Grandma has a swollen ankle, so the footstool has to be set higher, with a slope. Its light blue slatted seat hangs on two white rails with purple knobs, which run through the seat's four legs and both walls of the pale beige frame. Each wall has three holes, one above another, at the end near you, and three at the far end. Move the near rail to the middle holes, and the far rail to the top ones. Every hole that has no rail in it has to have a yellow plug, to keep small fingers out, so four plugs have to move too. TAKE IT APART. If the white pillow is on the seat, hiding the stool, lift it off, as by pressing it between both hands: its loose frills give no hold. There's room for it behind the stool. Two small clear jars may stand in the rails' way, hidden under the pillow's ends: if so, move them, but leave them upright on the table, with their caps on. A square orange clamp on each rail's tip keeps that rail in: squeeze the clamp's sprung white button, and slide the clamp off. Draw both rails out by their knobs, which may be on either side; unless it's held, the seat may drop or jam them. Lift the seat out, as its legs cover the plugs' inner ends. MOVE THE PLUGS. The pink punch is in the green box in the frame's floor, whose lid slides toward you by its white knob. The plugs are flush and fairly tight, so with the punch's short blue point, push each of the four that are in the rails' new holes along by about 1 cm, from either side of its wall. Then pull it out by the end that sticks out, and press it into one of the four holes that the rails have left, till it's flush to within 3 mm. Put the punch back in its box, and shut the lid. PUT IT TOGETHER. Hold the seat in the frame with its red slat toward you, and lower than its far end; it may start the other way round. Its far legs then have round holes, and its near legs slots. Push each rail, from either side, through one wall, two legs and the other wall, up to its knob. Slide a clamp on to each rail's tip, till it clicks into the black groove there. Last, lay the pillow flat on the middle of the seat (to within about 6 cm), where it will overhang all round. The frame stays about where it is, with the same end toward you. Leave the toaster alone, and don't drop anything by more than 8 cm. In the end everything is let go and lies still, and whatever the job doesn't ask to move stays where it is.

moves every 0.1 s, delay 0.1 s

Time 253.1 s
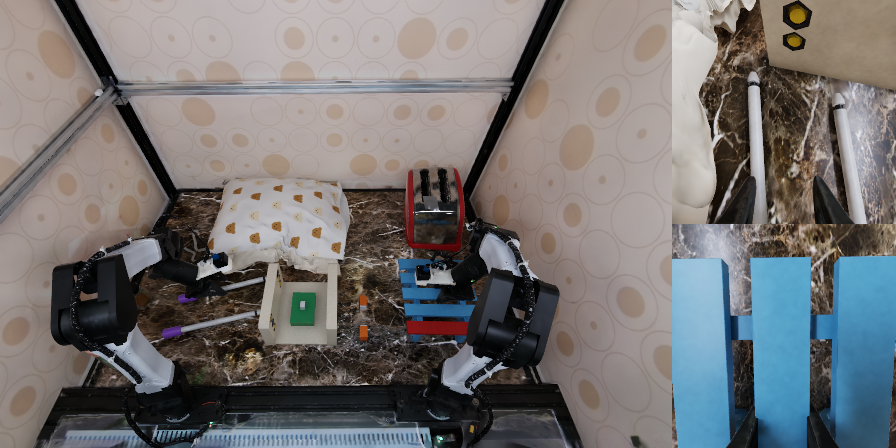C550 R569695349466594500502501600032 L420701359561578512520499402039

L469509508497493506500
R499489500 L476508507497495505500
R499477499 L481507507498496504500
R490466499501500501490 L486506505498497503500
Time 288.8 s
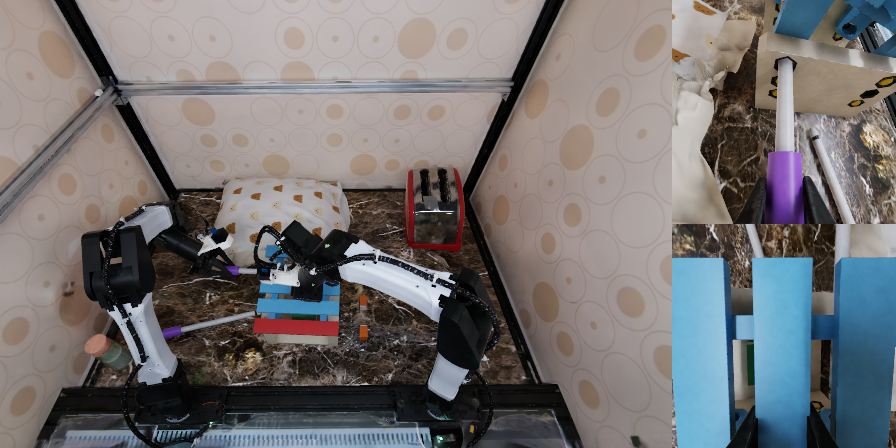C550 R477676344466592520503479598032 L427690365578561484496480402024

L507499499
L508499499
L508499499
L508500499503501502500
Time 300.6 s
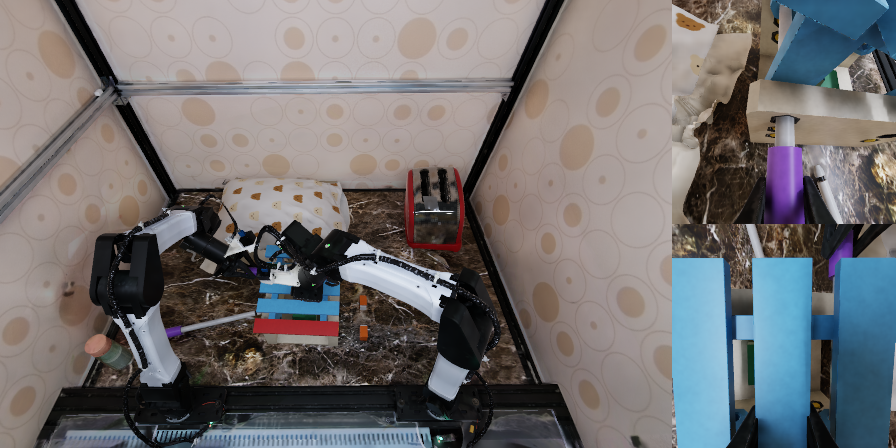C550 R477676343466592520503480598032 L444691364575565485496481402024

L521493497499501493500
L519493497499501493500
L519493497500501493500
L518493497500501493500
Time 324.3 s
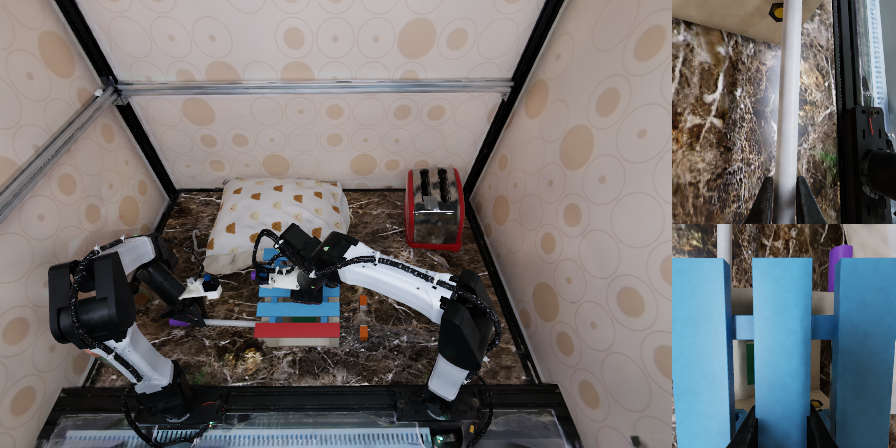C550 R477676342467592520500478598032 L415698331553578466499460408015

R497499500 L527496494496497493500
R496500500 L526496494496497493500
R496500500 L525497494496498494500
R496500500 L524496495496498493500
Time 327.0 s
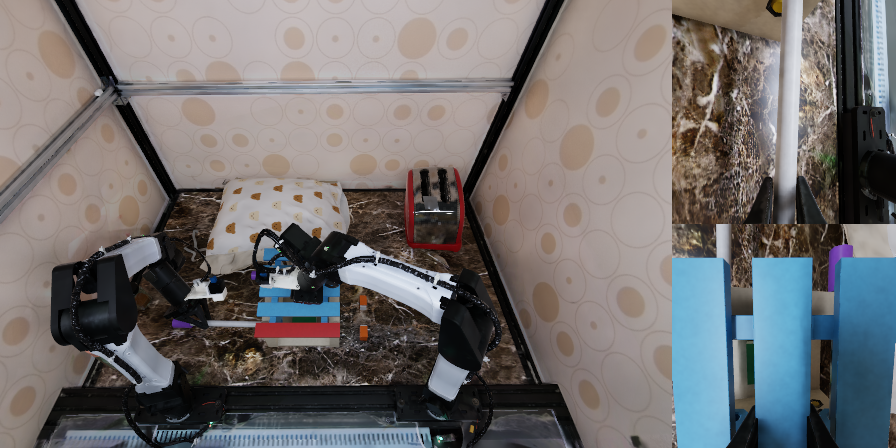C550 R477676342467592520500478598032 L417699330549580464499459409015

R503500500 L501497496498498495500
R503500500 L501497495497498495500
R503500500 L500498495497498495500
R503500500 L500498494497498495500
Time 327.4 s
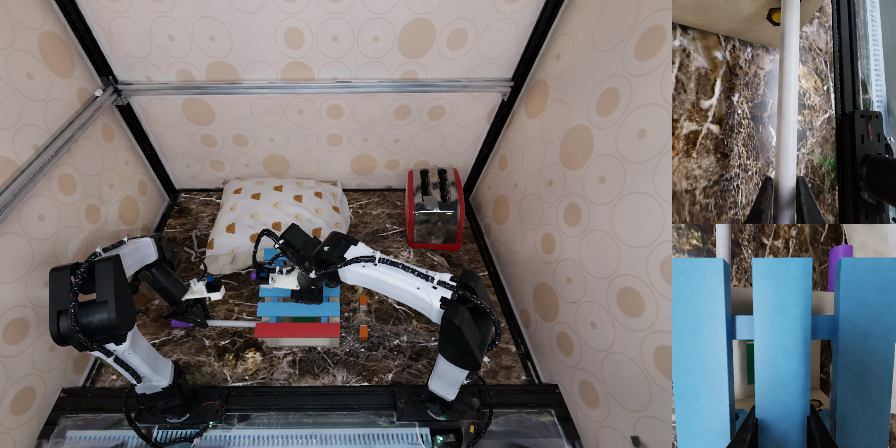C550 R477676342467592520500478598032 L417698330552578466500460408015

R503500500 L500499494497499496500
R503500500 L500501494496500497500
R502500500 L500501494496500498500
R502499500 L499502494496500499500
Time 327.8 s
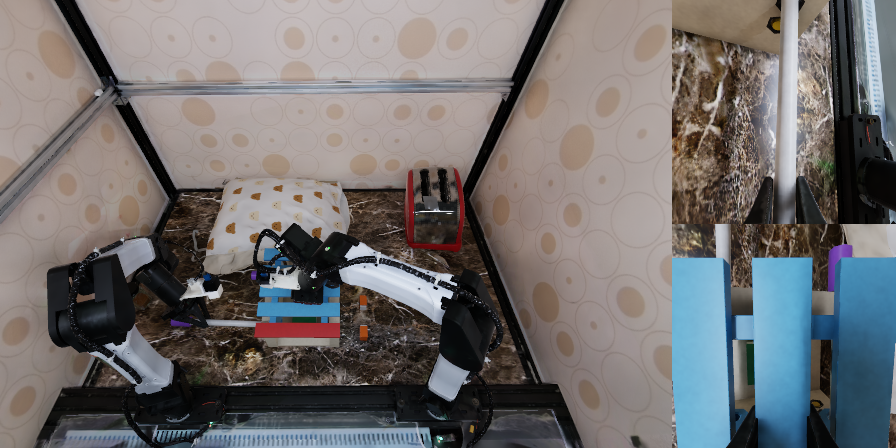C550 R477676342466592520500479598032 L417697330556576467500460408015

R502499500 L499501494496500499500
R502500499 L500501494496500499500
R502500499 L499501494497501500500
L499501495
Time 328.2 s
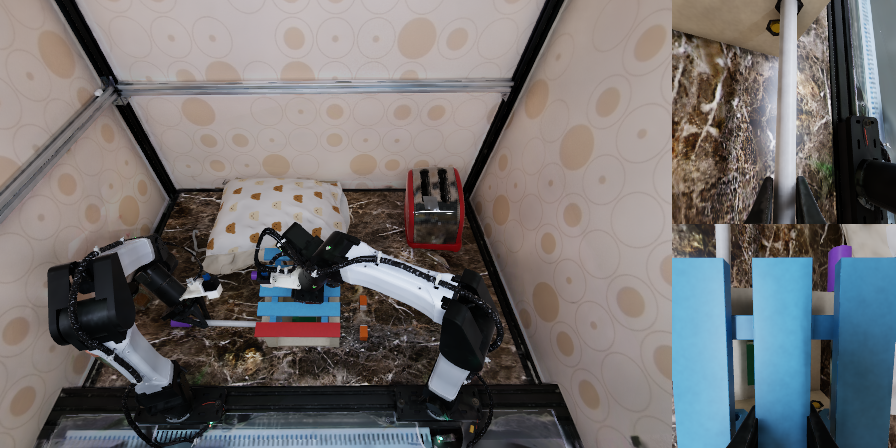C550 R477676342465592520500479598032 L417697330558574466500459409015

L498502496
L498502496
L498502496
L497501496
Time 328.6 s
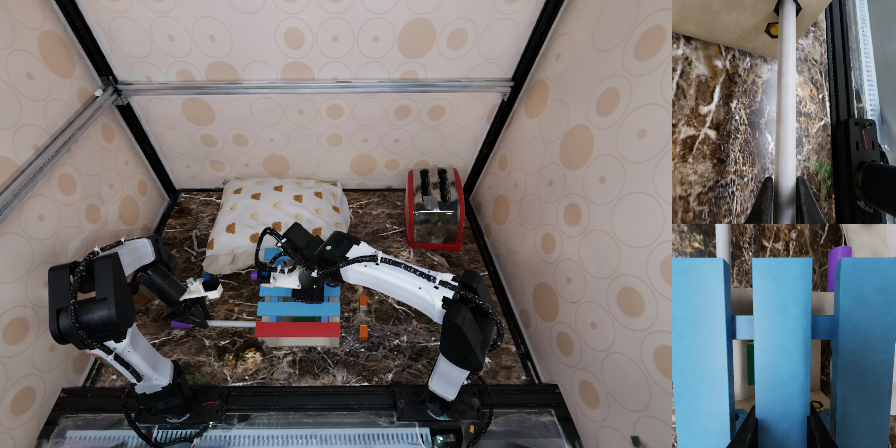C550 R477676342465592519500479598032 L418697329558574466500458409015

L497501497
L497501497
L497501497
L497501497
L497501497
L497501497
L500501496498502501500
L503501495
L506499496498500499500
L507498497498499498500
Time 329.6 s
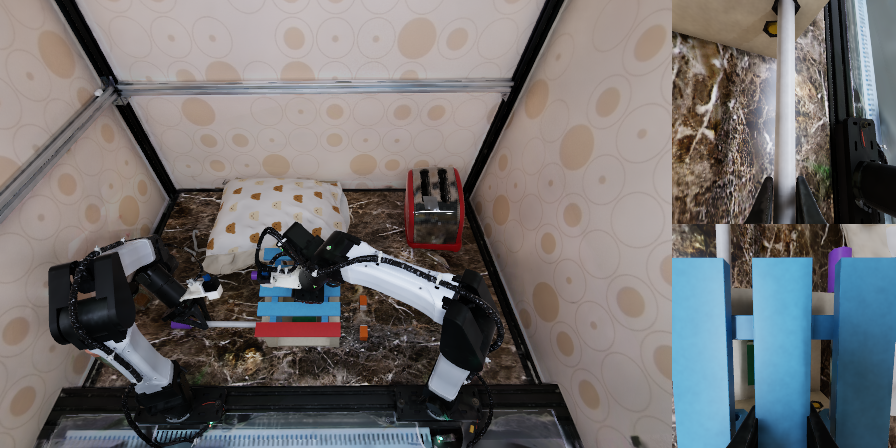C550 R477676342465592519499479598032 L418697329558573465500457410015

L509497498
L512497499
L514497499
L515497500
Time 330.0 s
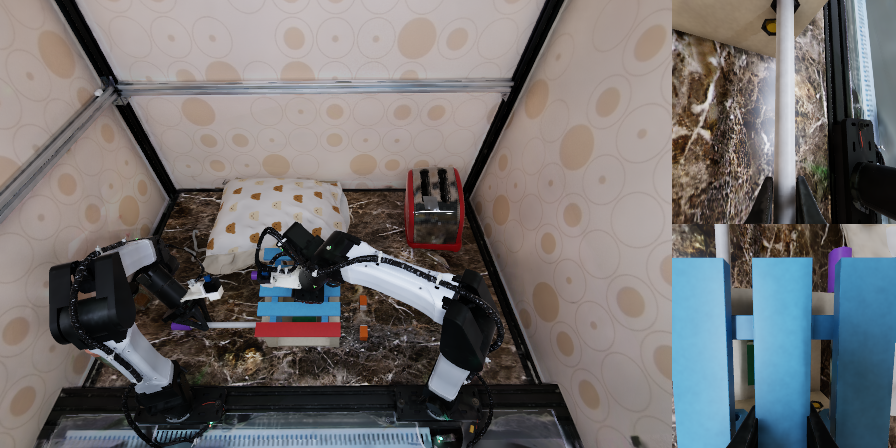C550 R477676342465592519499479598032 L418697328558573464501456410015

L515496500500499497500
L515495501501498497500
L514496501501499498500
L511497501502500499500
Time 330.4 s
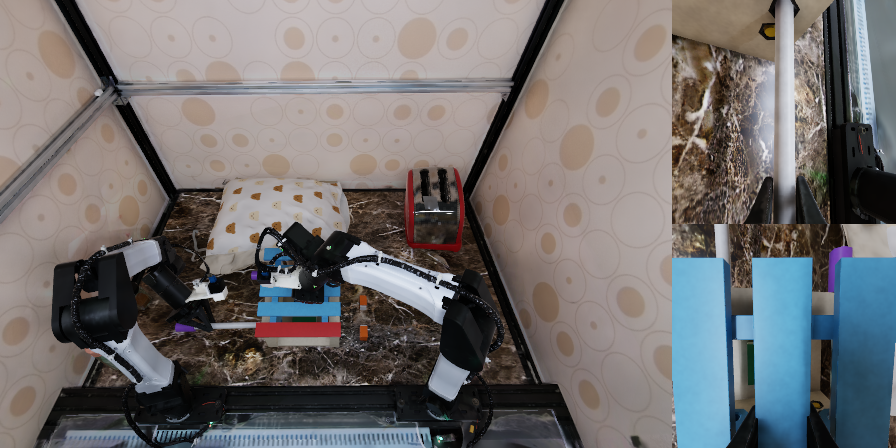C550 R477676342465592519499479598032 L420698328557573463500454411015

L510497501
L509498501502501500500
L508497501
L507497501
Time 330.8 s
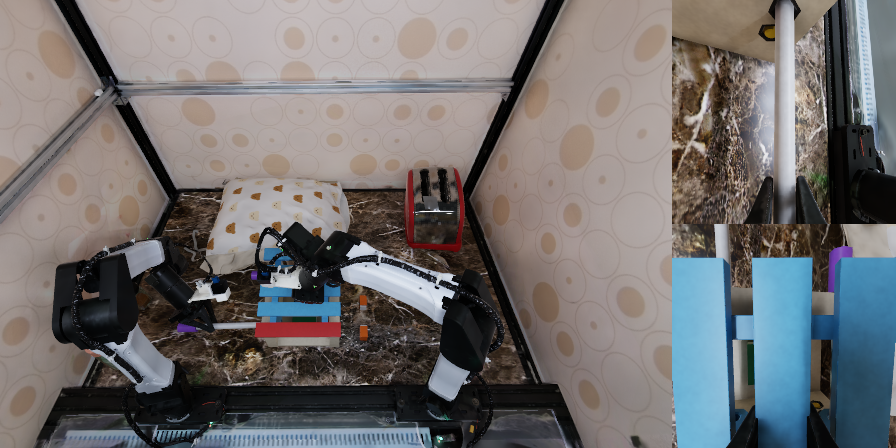C550 R477676342465592519499479598032 L421699328556574462500455411015

L508496501
L508496500
L508496500
L507496500501499497500
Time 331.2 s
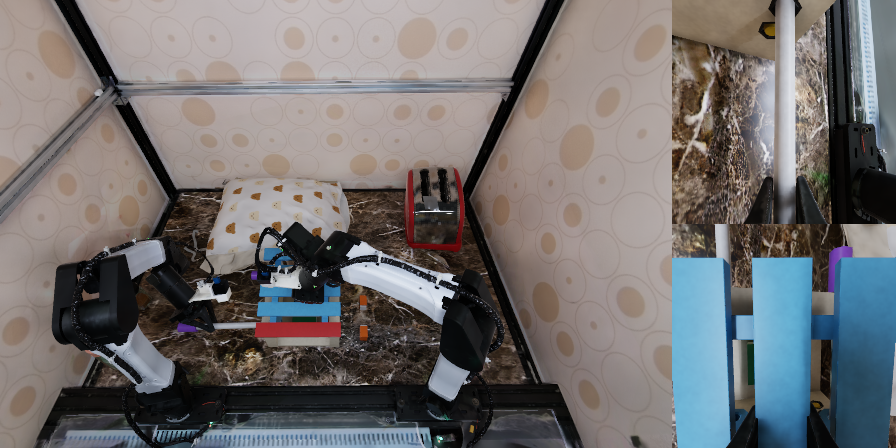C550 R477676342465592519499479598032 L421699328554575463500455410015

L507496500501499497500
L506497500500499496500
L506497501500499496500
L505497500500499496500
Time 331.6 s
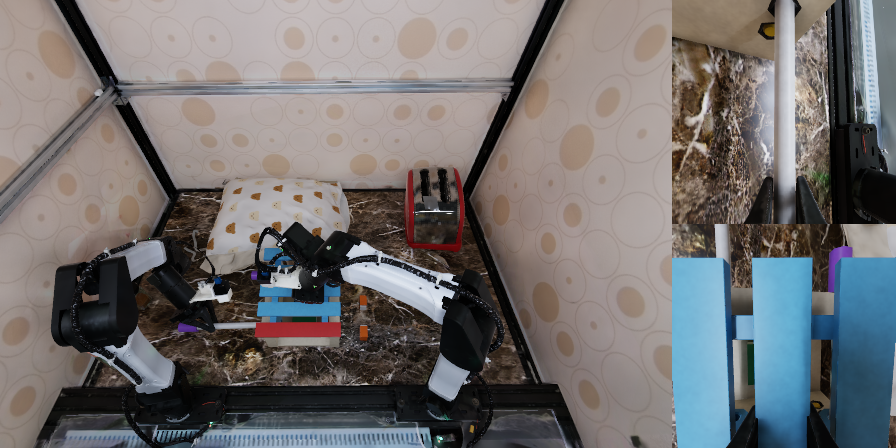C550 R477676342465592519499479598032 L422699328553576463500456410015

L505497500500498497500
L505497500500498497500
L505497501500499497500
L504497501500499497500
L504497501500499497500
L504497501
L501498500
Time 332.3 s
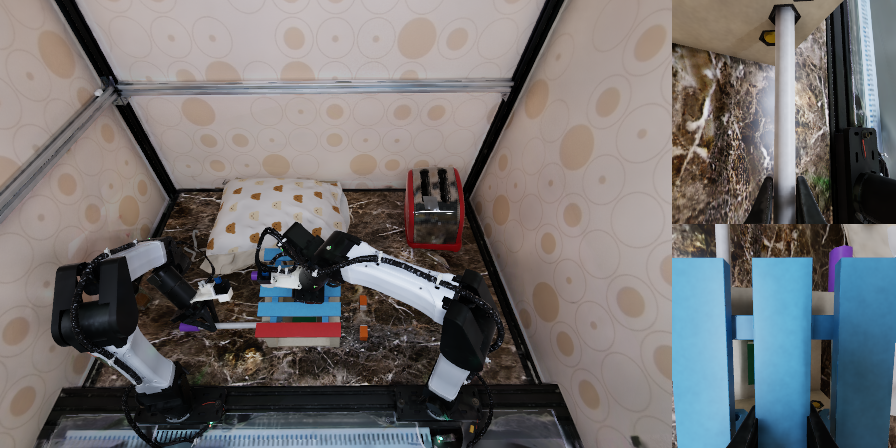C550 R478676342465592519499479598032 L423698328556574464500457410015

L496501498
L494501498499501503500
L494502498499501503500
L497501498
L499501497499500502500
L501500498499499501500
L503499498499499500500
L506499498
L509499499
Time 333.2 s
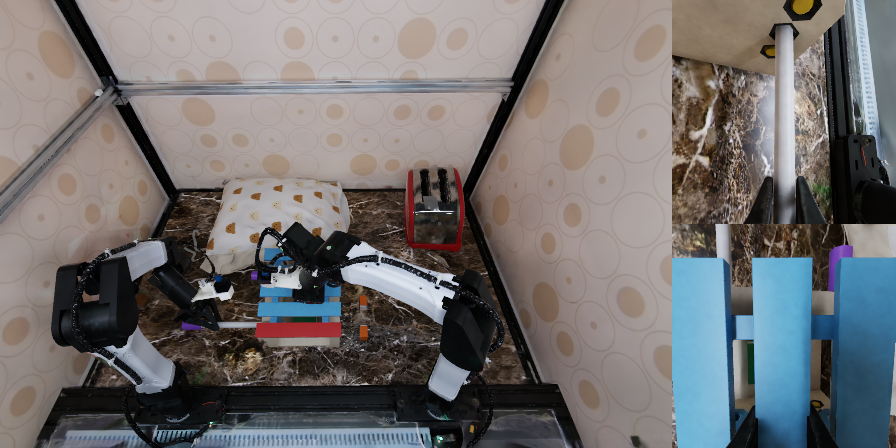C550 R478676342465592519499479598032 L425697328559573465500457410015

L511499499
L511500500
L511501500
L511501500
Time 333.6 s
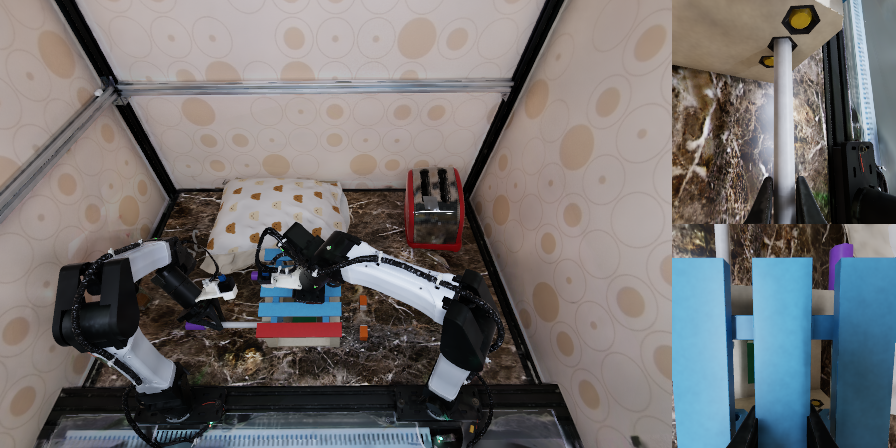C550 R478676342466592519499479598032 L427697328559572464500456410015

L511501500
L510501500
L511502500
L511502500
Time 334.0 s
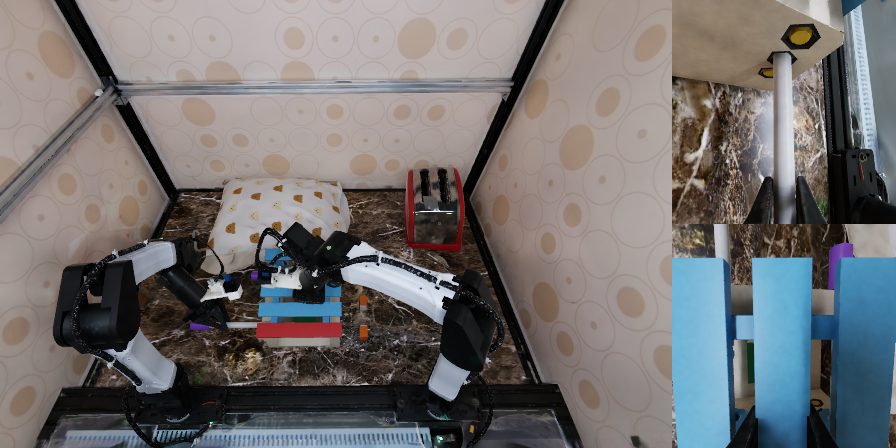C550 R478676342466592519499479598032 L431697328559572464500456410015

L512502501
L511501501
L510501501
L510501500
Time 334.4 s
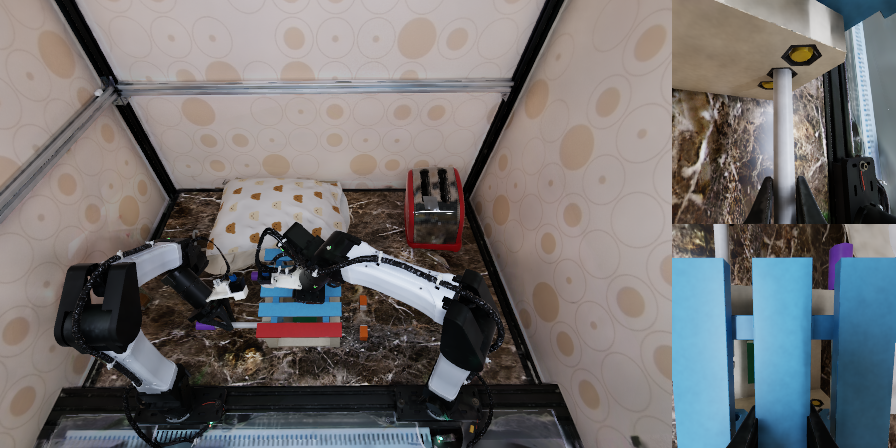C550 R478676342466592519499479598032 L434697328559572464499455411015

L509502500
L509503500502500502500
L507504499501501503500
L506504499501501504500
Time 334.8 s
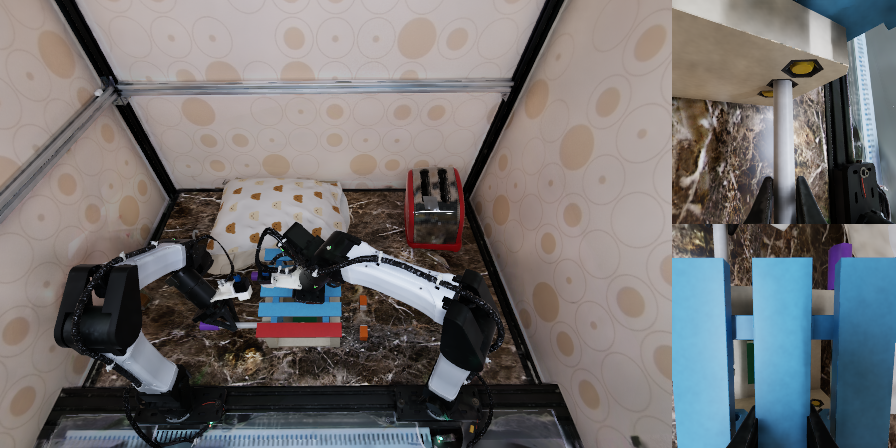C550 R478676342466592519499479598032 L437697328559572464500456410015

L503504498501501504500
L501504498501501503500
L499503499501501503526
L499503499501501503526
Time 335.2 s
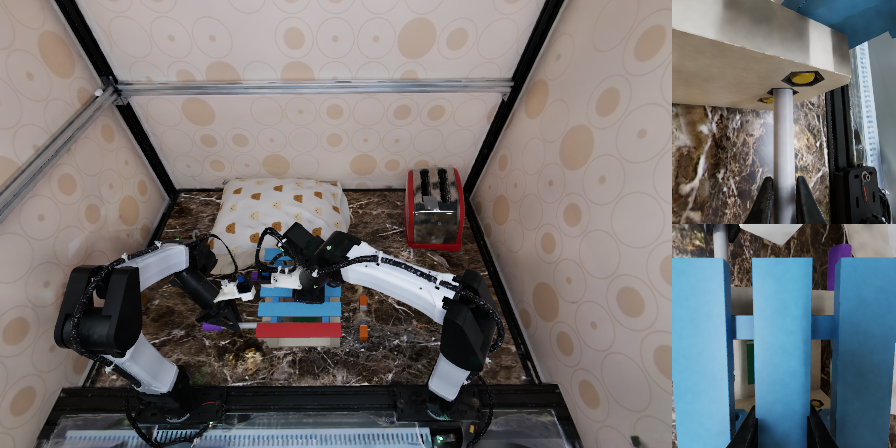C550 R478676342465592519499479598032 L438697327558573463499455411020

L498504502502500503515
L496507508505500504500
L496507509505499504500
L496507509505499504500
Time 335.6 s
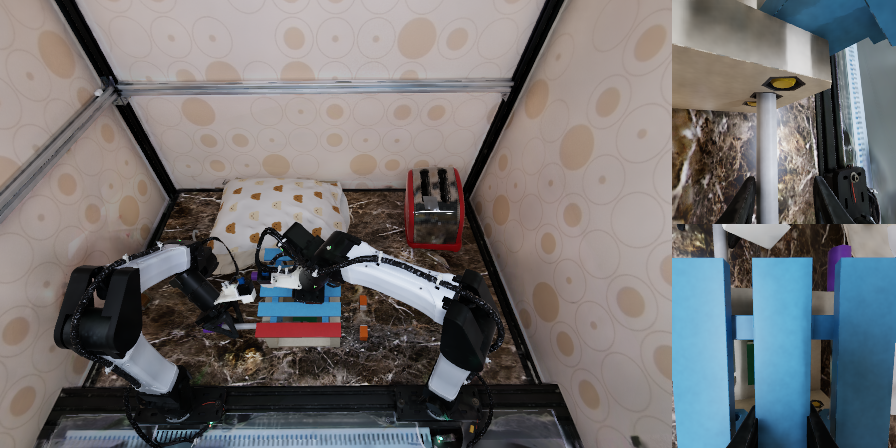C550 R478676342465592519499479598032 L439696325558571461498453412040

L490506507504500500506
L485504503502500496506
L478503501499499492500
L474502499497498490500
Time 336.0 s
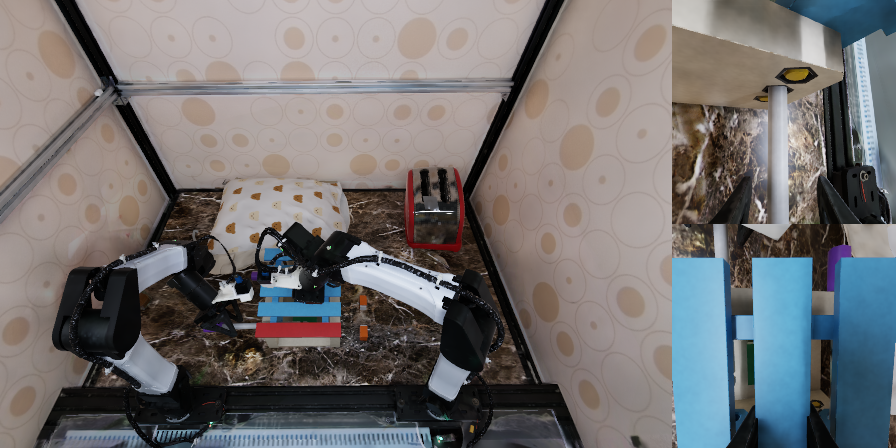C550 R478676342465592519499479598032 L436697327560572465500457410045

L474502495495498489500
L476500494495499489500
L484499494496500491500
L487498495496501492500
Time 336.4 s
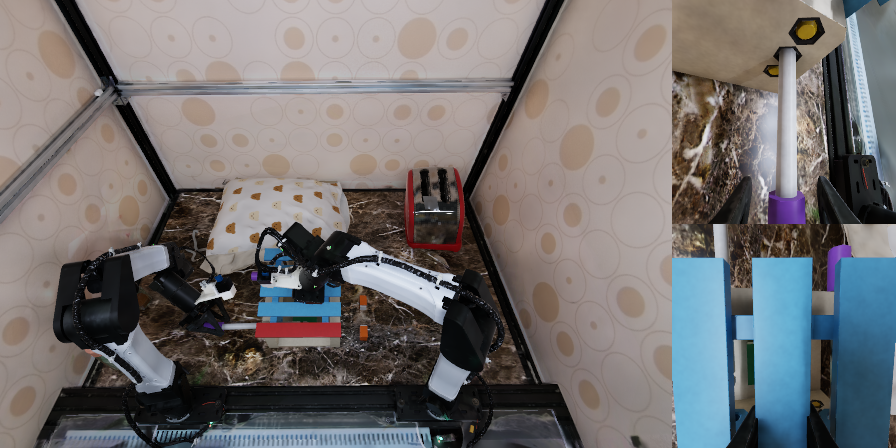C550 R478676342465592519499479598032 L428698328568565467501454411045

L488498497496500493500
L487498499496499493500
L487498499496499494500
L491497499497500495500
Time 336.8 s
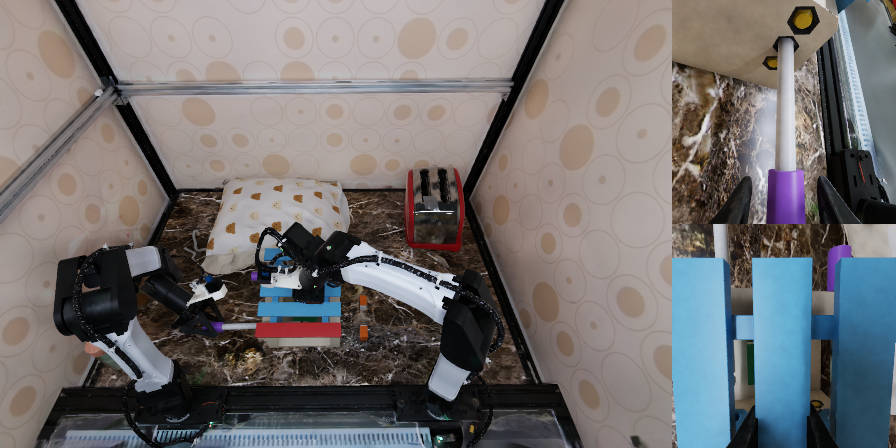C550 R478676342465592519499479598032 L425699327572561468501452412045

L491497498496500496495
L491498498496500496495
L489499499495499495495
L490499498496499496495
